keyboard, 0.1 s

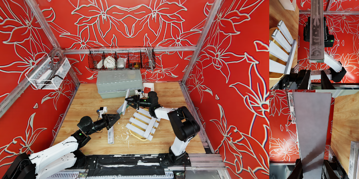R -69 631 461, -99 1 15, 1 100 -3, 32. L -123 631 338, 89 3 46, 2 -100 3, 16. Camera 859, -2 74 67, 100 3 0

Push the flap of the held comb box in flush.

R> x7 L> d2 w1 x1
